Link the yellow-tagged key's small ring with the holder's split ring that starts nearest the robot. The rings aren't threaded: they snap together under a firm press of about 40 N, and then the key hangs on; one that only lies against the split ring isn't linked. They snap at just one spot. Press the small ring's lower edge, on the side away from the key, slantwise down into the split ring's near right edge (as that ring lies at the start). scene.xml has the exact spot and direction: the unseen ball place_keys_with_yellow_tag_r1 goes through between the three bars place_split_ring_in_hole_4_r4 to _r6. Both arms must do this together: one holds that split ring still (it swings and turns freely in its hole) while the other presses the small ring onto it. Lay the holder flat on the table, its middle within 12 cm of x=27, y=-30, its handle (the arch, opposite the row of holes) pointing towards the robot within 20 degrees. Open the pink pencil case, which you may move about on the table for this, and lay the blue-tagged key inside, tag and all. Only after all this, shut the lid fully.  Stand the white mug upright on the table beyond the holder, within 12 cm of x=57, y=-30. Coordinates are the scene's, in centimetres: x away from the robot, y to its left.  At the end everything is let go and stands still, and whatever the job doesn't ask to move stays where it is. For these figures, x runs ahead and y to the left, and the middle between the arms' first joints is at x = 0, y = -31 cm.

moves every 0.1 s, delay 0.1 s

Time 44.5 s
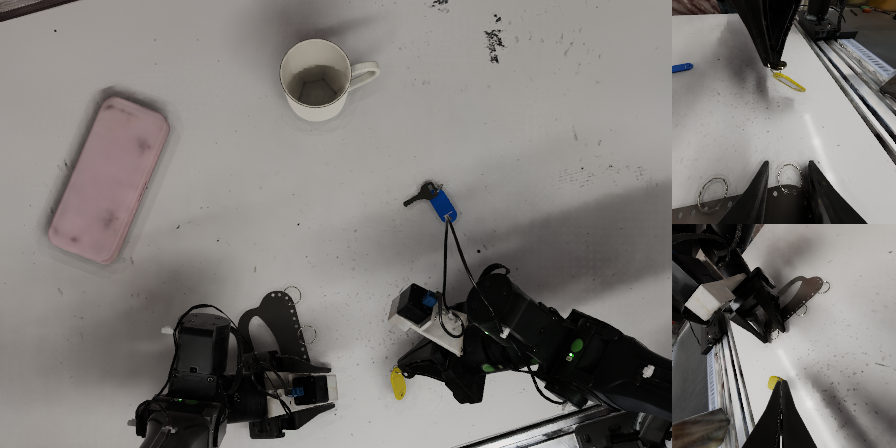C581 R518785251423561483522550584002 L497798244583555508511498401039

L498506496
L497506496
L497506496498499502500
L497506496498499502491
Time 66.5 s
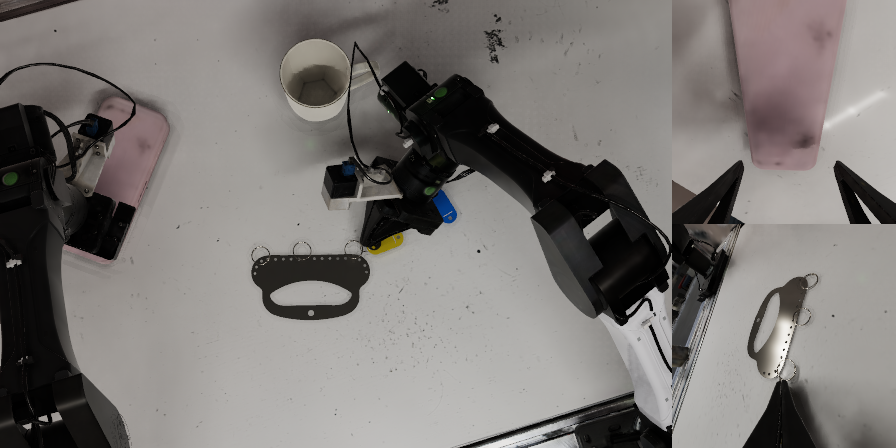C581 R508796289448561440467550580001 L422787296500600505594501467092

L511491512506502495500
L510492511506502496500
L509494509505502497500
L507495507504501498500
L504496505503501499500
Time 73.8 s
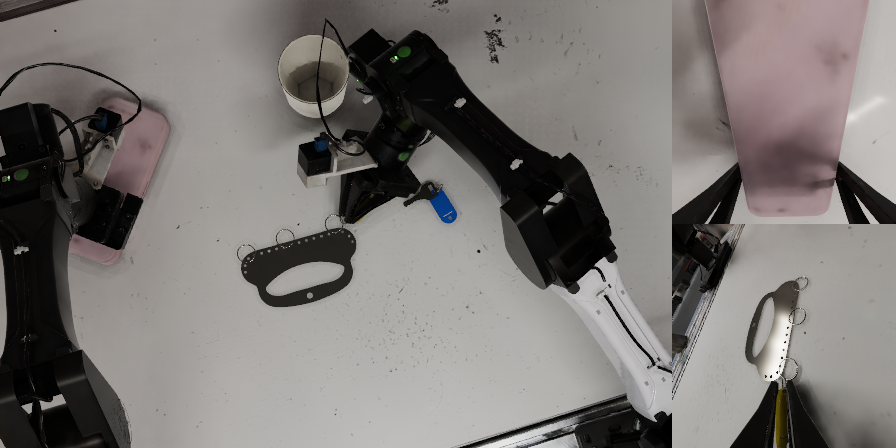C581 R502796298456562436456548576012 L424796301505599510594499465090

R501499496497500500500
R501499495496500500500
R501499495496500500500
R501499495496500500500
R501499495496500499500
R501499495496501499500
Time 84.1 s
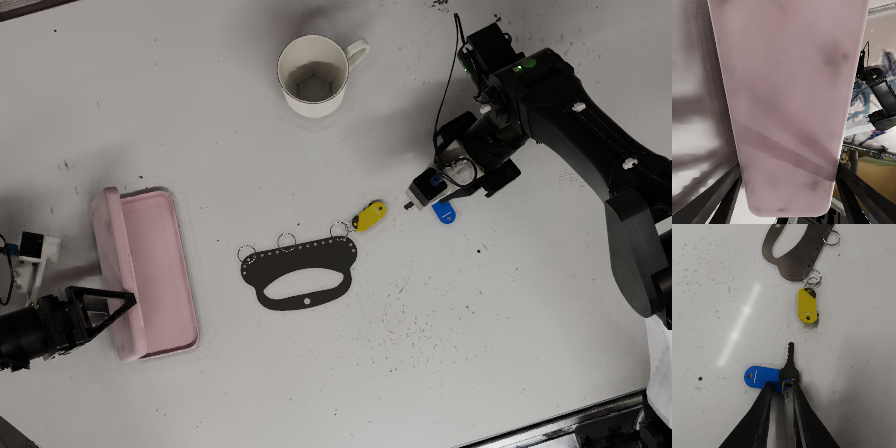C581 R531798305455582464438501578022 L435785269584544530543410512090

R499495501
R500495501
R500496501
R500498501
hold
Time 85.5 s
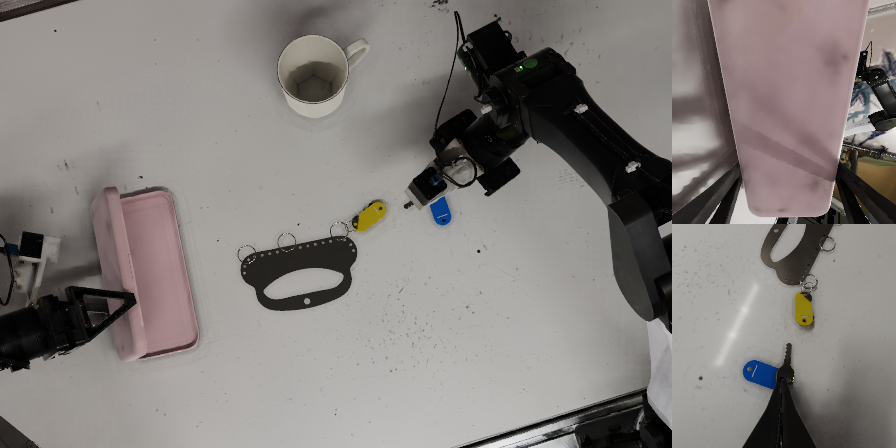C581 R530796306455582465438499578001 L435785269584544530543410512090

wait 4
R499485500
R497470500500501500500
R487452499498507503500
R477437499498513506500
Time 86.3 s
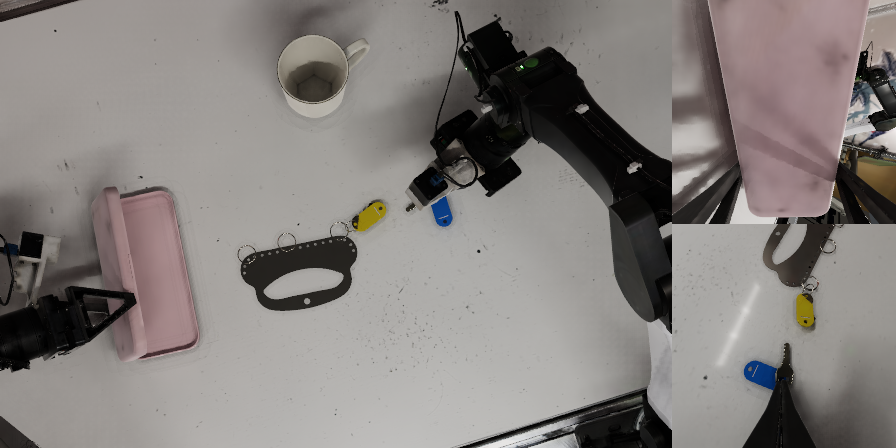C581 R530792306454582465439499579001 L435785269584544530543410512090

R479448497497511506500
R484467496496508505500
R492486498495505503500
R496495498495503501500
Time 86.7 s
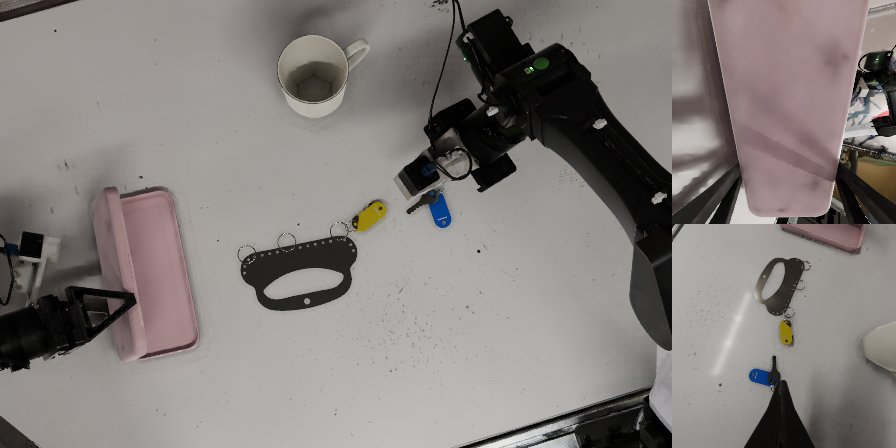C581 R525780306448580470445496584000 L435785269584544530543410512090

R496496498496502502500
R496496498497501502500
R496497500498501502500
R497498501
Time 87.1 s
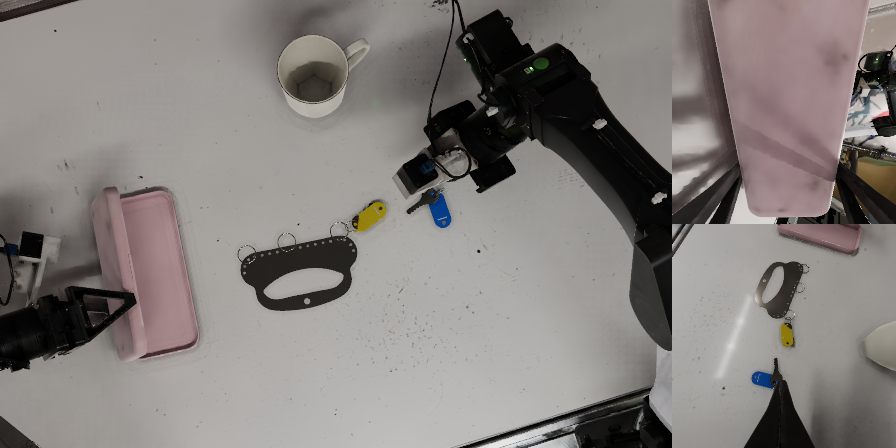C581 R525780305448579469446497584000 L435785269584544530543410512090

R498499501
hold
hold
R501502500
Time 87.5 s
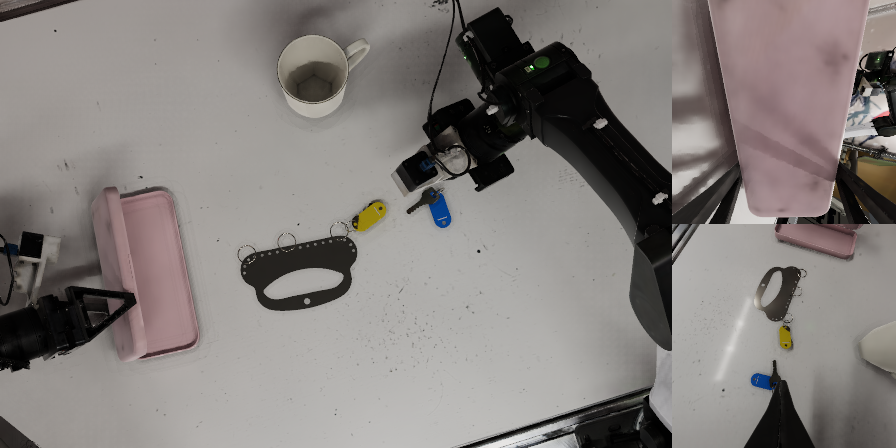C581 R524779305446578469447497585000 L435785269584544530543410512090

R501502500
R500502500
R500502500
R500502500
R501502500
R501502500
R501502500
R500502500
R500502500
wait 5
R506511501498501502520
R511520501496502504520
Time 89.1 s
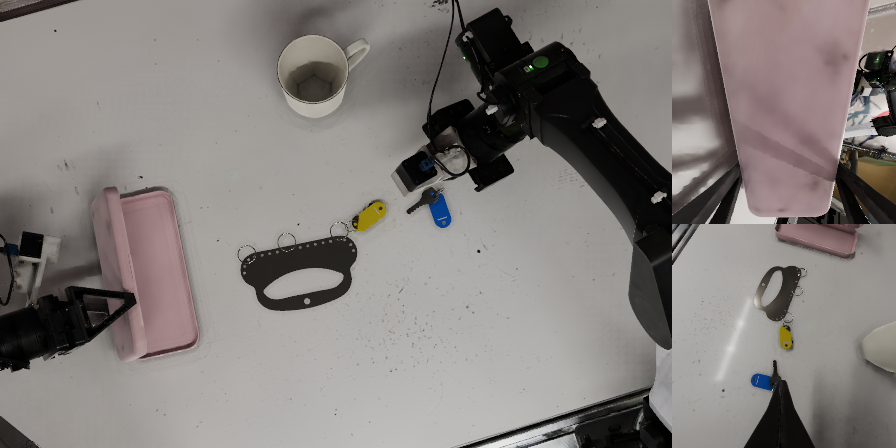C581 R524779305446578469447498585003 L435785269584544530543410512090

R513525500496502505515
R513526501496502506500
R508521502498501506500
R505516503499500507500
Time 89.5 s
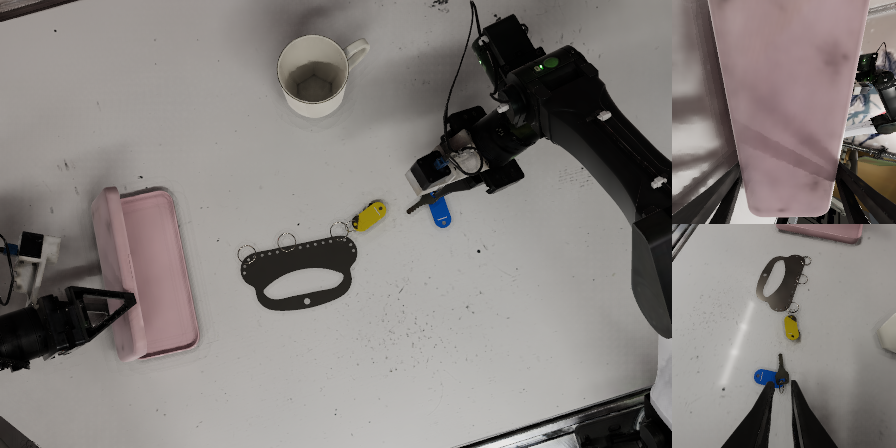C581 R529787305444575466450502586020 L435785269584544530543410512090

R504513502500500506500
R503510500500500505500
R502509499500500504500
R500509499500499504500
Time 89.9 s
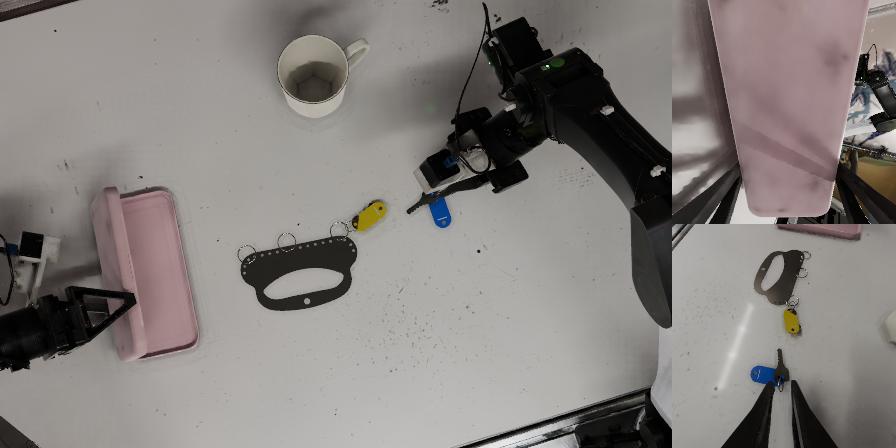C581 R530790306441573466450501587020 L435785269584544530543410512090

R500511499500499503500
R501513498
R501511498
R501508498
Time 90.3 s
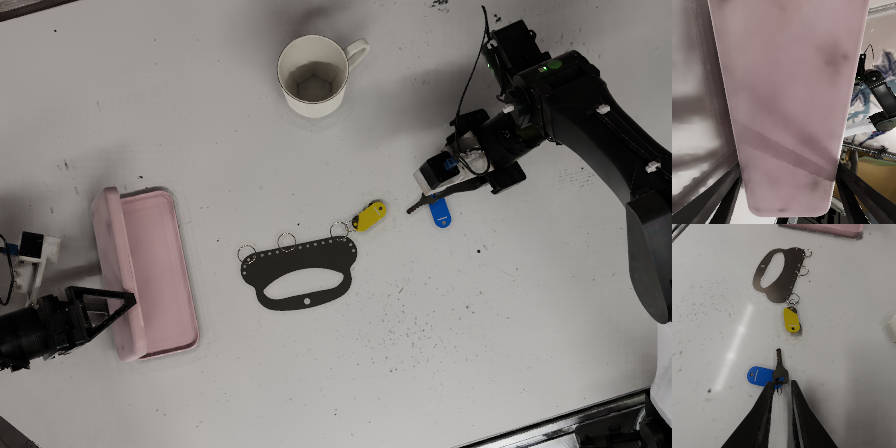C581 R530792306441573465449500586020 L435785269584544530543410512090

R501505499
R501503499
R502503498
R502503498
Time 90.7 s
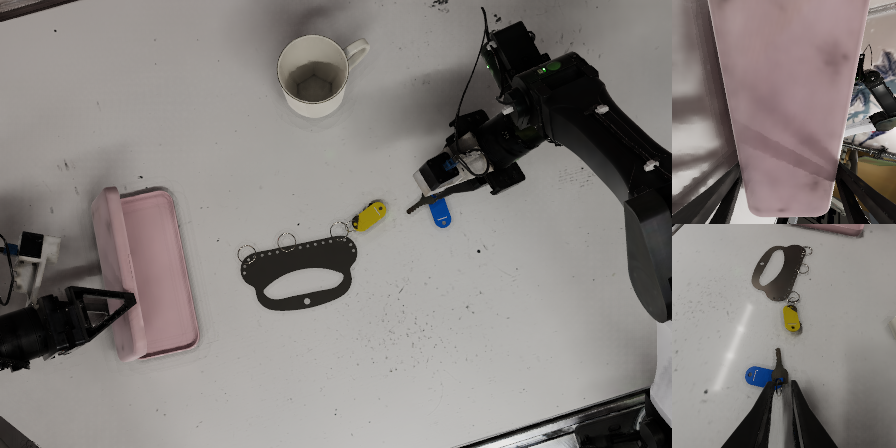C581 R530793306440572465449499586020 L435785269584544530543410512090

R502503498
hold
hold
hold
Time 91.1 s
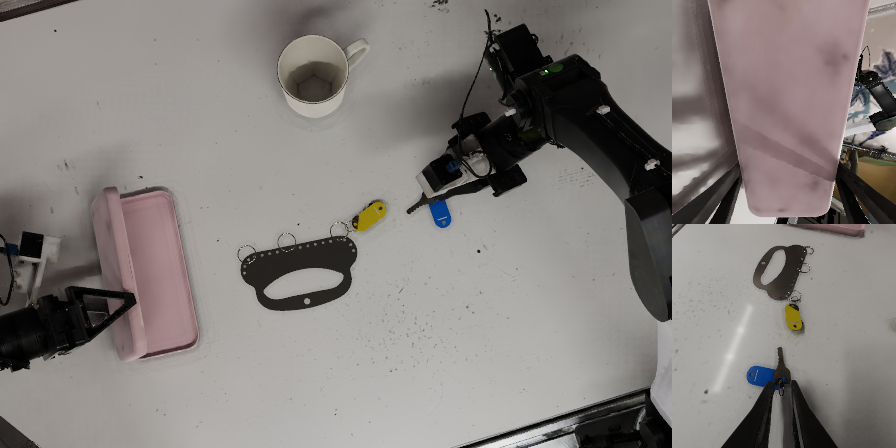C581 R530794306439572465449499586020 L435785269584544530543410512090

hold
R501503500
R501506500
R501507500
R502508500499501500500
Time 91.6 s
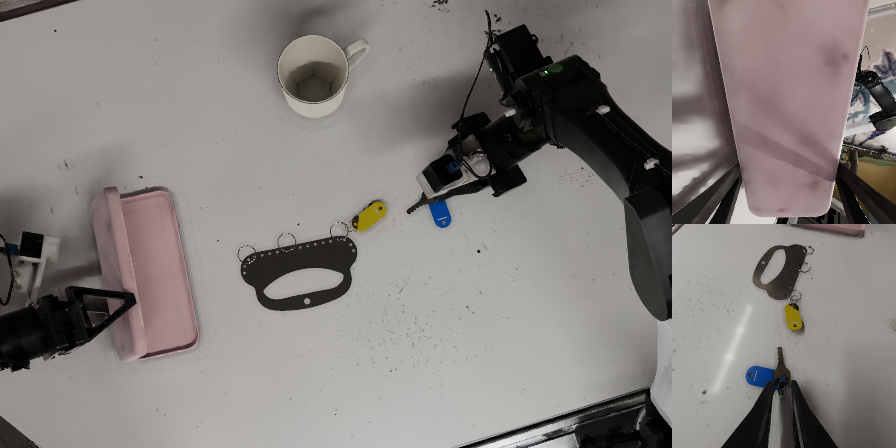C581 R530794305439571465449499586020 L435785269584544530543410512090

R502508500
R502507501
R501504501
hold
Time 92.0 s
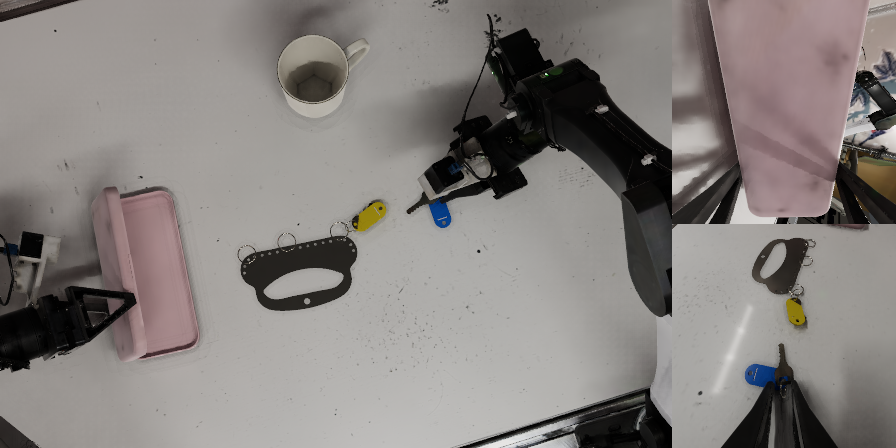C581 R531797305439571465450500587020 L435785269584544530543410512090

hold
hold
hold
R500500500500500500480
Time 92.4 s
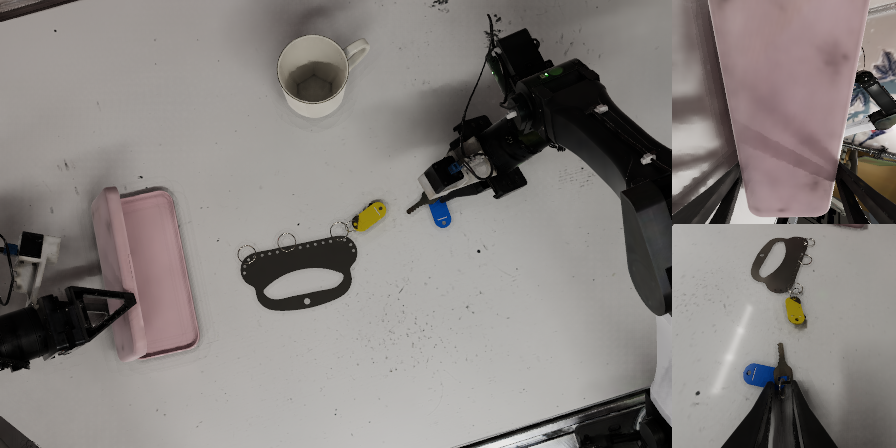C581 R531797306439571465450500587020 L435785269584544530543410512090

R500500500500500500480
R500500500500500500493
hold
hold
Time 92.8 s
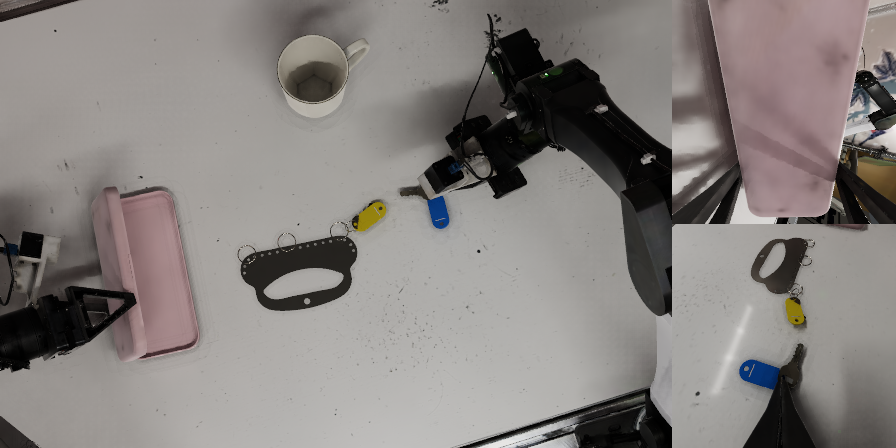C581 R531797305439571465450499587001 L435785269584544530543410512090

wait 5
R500495500
R500490500
R500483500
R500476500
